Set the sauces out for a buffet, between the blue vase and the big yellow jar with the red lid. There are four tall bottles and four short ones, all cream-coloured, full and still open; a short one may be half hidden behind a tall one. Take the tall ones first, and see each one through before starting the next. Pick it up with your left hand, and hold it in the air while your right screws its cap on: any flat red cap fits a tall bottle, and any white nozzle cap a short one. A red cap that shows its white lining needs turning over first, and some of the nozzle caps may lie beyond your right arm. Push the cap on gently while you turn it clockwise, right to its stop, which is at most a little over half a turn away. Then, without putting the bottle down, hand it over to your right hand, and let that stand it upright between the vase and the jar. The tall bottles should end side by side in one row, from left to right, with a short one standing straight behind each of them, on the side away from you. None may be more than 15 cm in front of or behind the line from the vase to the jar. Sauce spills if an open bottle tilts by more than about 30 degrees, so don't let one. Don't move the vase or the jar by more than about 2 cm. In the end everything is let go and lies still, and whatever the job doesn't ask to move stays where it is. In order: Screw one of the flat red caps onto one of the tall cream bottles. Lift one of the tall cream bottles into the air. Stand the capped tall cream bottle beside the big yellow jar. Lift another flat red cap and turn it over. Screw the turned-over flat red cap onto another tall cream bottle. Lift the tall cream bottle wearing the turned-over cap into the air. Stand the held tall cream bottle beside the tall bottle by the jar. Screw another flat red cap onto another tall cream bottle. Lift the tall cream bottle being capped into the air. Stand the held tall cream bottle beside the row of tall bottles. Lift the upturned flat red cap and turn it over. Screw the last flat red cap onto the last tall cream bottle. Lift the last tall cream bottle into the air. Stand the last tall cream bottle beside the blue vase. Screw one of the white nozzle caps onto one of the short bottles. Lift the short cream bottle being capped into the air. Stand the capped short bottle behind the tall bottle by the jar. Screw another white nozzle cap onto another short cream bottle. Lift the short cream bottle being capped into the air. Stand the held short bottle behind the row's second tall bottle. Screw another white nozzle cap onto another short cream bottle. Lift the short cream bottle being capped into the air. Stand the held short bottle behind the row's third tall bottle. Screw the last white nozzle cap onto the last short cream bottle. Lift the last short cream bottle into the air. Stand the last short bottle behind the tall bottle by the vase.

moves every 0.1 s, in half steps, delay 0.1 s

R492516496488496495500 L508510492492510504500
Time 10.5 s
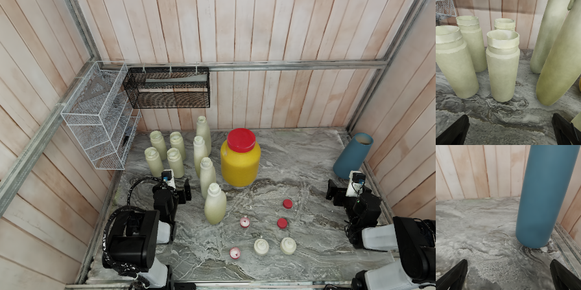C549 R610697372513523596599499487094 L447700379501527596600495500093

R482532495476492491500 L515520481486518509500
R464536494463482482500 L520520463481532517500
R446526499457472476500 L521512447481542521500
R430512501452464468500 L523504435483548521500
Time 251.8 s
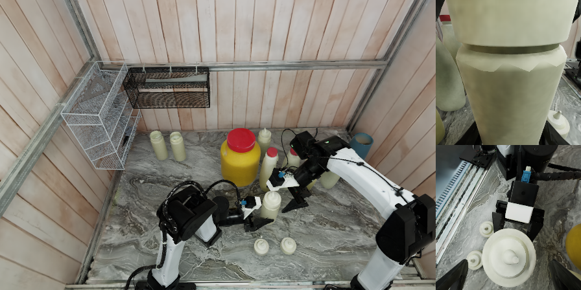C549 R536676341438575476464499593093 L537697341599502511511503401057

R482546491494492506500 L498518496494500506490
R483536489494492504500 L498516498494500506490
R488528491494494504500 L498514500496498504490
R490526492494494504500 L498508500
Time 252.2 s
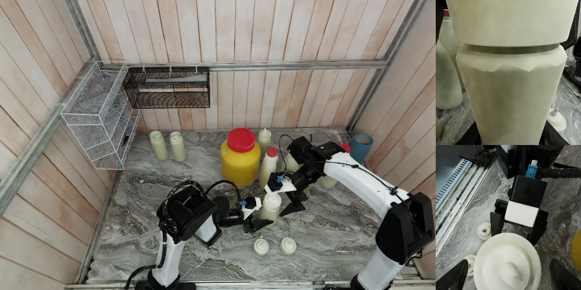C549 R535679341437574476463498593093 L536698340599504510510501401057

R492526492492494502500
R492522492494494502500
R494524492494494502500 L500498504
R494522492494496500500
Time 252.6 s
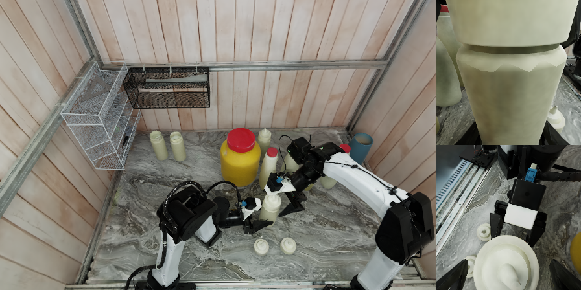C549 R535679340436573475462499593093 L536699340599505510510501401057

R496518494494498500500
R496508498
hold
hold
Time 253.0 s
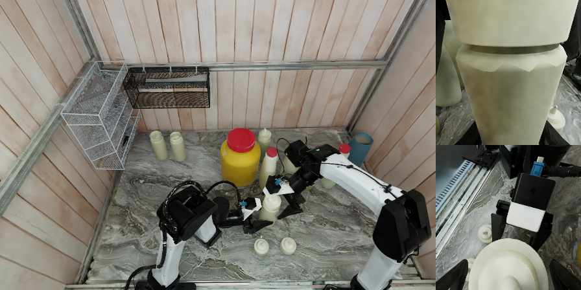C549 R534682340436572472461501592093 L536699340599505510510501401057

hold
hold
R502500500500500500460
R502500500500500500460
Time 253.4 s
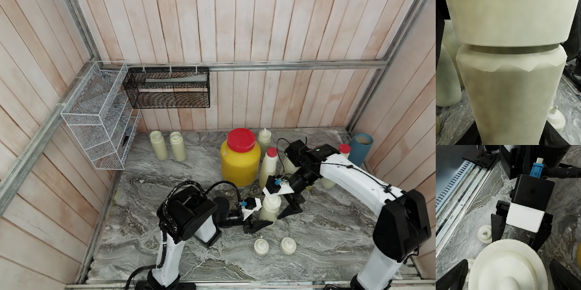C549 R534682340436572472461501592084 L536699340599505510510501401057

R502500500500500500460
R502500500500500500460
R502500500500500500460
R502500500500500500460
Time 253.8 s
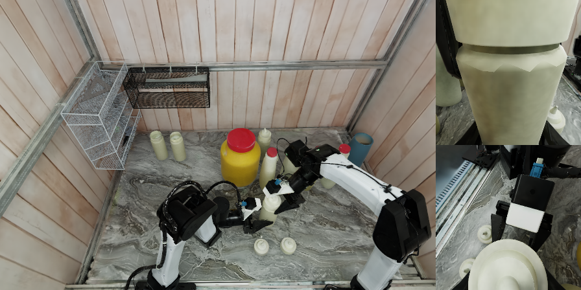C549 R534682340436572472461501592056 L536699340599505510510501401057

R502500500500500500460
R500498498 L500504500498500502490
R498494498 L500510500496500504490
R498492498500500502490 L498514500494500504535
R498492498 L498516500494500504535
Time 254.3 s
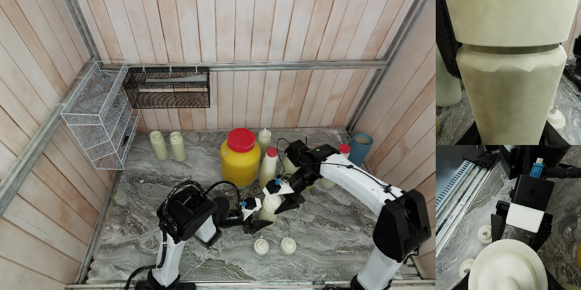C549 R534682340436572472461500592056 L536699340599505510510501401060

R498490498 L498518498492500506529
R496490498500500504490 L500520496492500506500
R514472495498504502490 L488514493494502504500
R530454493494508500490 L477504489498504502500
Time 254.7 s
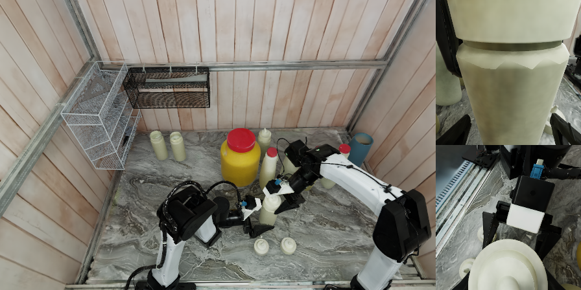C549 R534682340436572472461501592056 L536699340599505510510500401089

R537412516498528502490 L454506496496498502500
R538370546506548504490 L436504507496492502500
R533328558512566507490 L425498524498480502500
R531310553510578508490 L424490534498472500500
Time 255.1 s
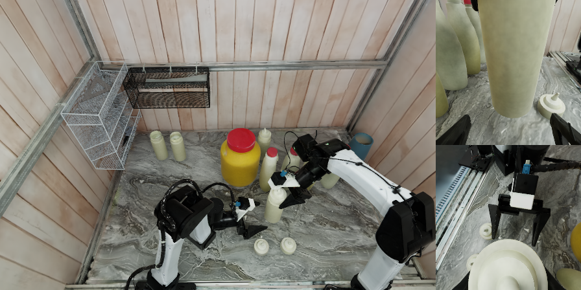C549 R539670345432571483477500597056 L527703343598510518518496402089

R530318551504584506490 L424490544498464500500
R535334558500590506490 L424494552498458502500
R542340578502596508490 L421498560496452504500
R550338592507602512490 L419500564496448504500
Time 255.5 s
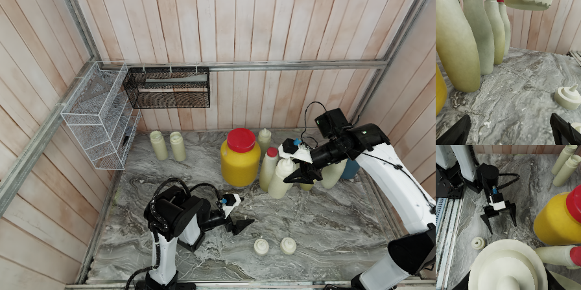C549 R541644353428568511514498599056 L515704350592513537538495407089

R556342617513610517490 L417504568494446504500
R557356639513618523490 L415512570492444504500
R556406669509618524490 L415512572492442504500
R555436692511616525490 L417510572494440504500
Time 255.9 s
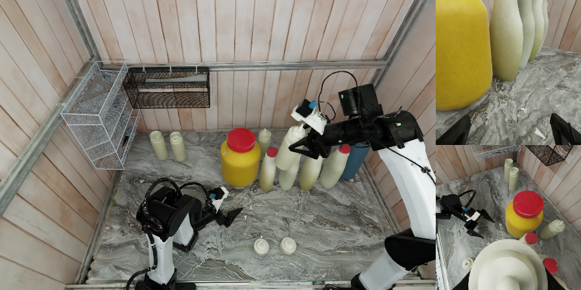C549 R546625365435563542553497585056 L504705360580515558559496420089

R549472694513600521490 L419512570494440504500
R545488688515584519490 L417512570494440504500
R548498674521564517490 L415512572496440504500
R556500666527548513490 L413514574496440504500
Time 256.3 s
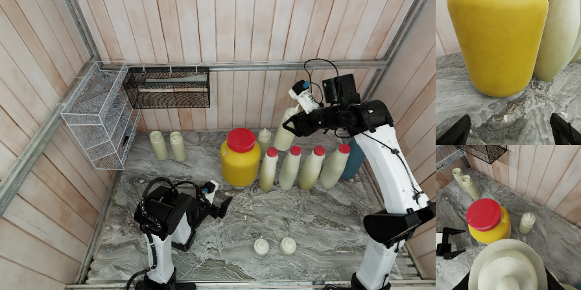C549 R550634393456566561584506554056 L491706372557518580582498443089

R569508653530532509490 L413514574496442502500
R575516647532518502490 L413520570494444502500
R575538637530502499490 L413520566494444502500
R568552627528488495490 L415520562496444502500
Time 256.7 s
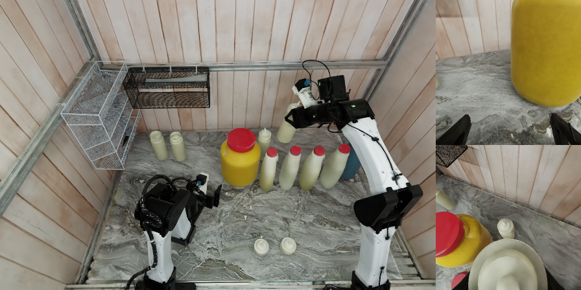C549 R561647412463566565589506545056 L479707383532518593595500468089

R543572608526474493490 L417520560496442502500
R518586593524464491490 L415522562498442502500
R485594573522458491490 L415520564498440502500
R465596560520456491490 L413522564500440502500
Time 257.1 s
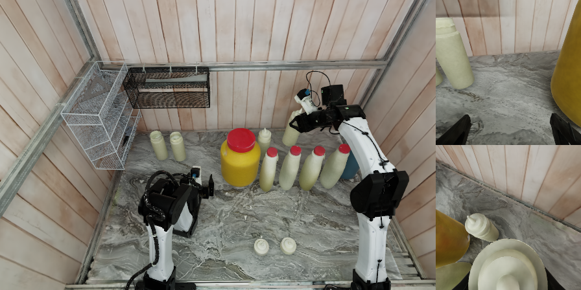C549 R568667422458570558584506554056 L470708392509517598600502491089

R458578548522462493490 L415522564500442500500
R464558542524470495490 L417524562500442500500
R472532535524482497490 L423524562500448498500
R478512535526488499490 L431524559502454498500
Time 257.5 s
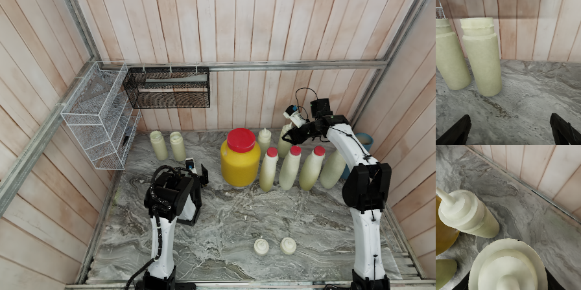C549 R564689425451573547573506568056 L459709404482513597598503518089

R485500531524494499490 L446522551502468498500
R491496528520498501490 L460518542502478498500
R495490526518500501490 L475514525500486498500
R495484524516500499490 L485510517498492498500
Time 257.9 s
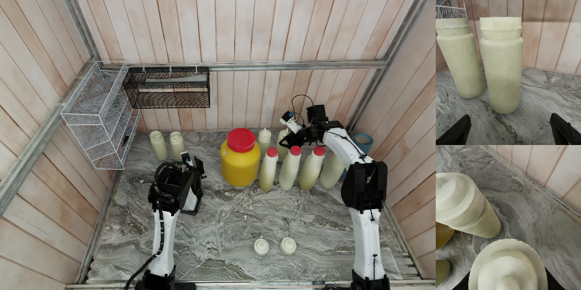C549 R562695425449572546570505571056 L451710414466509593594501535089

R499494518510502498490 L490512506496496498500
R503502512506504496490 L492516504
R503502512506504496490 L494516502
R503502512506504496490 L496516502
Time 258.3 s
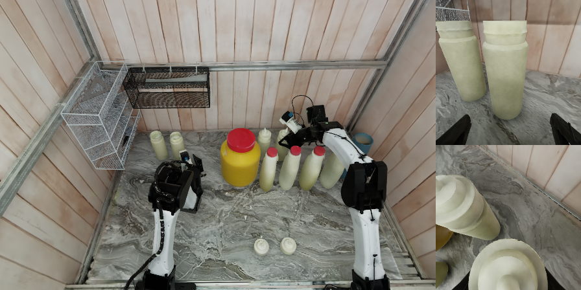C549 R562695425448572547570504571056 L450709414465508593593501536089

R503502512504504496490 L496514502
R502502510504504496490 L496514502
R502502510504504496490 L496514502
R502502510504504496490 L498512500
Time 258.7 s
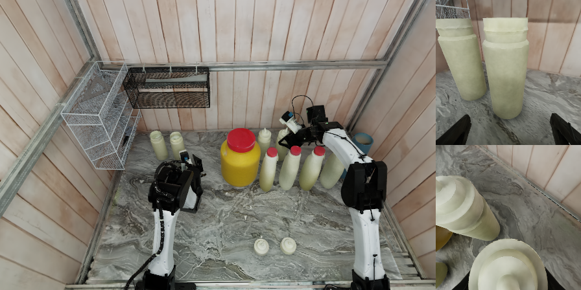C549 R562695426448571547570504572056 L450710414464510593593500536089

R502502510504504496490 L498508500
R504502510
R504502508
R506502506
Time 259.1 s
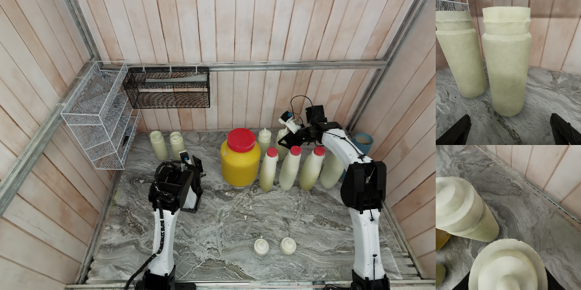C549 R562695426449572548570502571056 L449712414464511593593501536089

R506502506
R504502504
hold
hold
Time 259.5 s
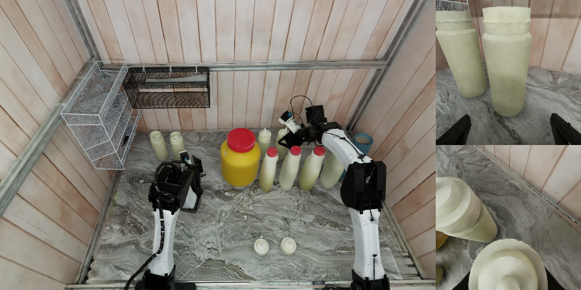C549 R562695427450572549571501571056 L449711414464511593593501536089

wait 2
R502500500500500500518
R502500500500500500518
R502500500500500500516
R500494500
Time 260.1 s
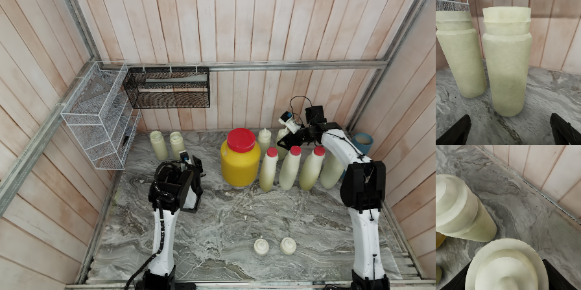C549 R562697427451572549571501570073 L449711414464511593593501536089

R498488500
R498486498
R502480494500498502500
R505474488
R511454477498498500500
R517432469
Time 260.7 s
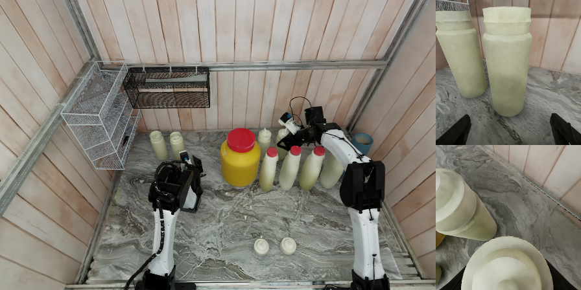C549 R562698426451573547571503570073 L449711414464511593593501536089

R524400465500498502500
R530366465506498504500
R526332461514500507500
R520316451519500511500
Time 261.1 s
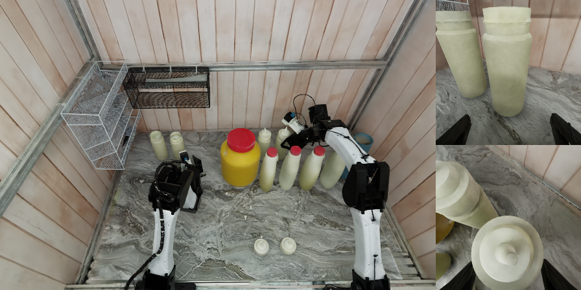C549 R566693423452576544572505569073 L449711414464511593593501536089

R507318434518498509500
R498328422516498507500
R487356395512492493500
R480380371511488481500
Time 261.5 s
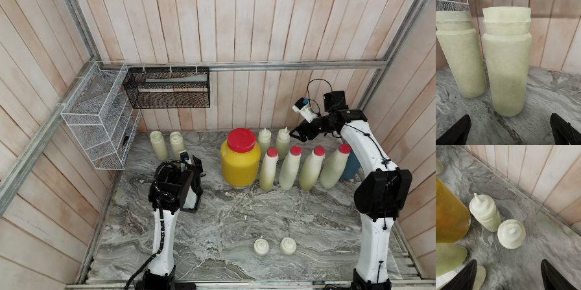C549 R569666414452570553573499568073 L449711414464511593593501536089

R469422347508478464500
R456452334510470449500
R456488330507460444500
R464516332505456442500
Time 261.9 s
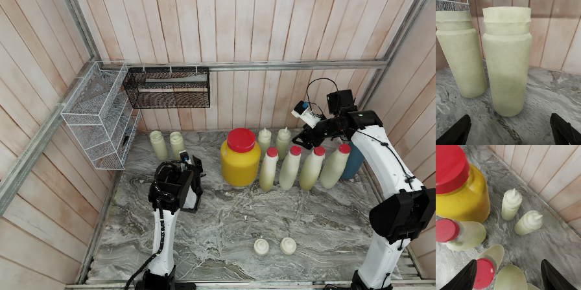C549 R561657390458576549562484577073 L449711414464511593593501536089

R479542345499456446500
R485554359498456450500
R491572364492456452500
R495586364488454455500
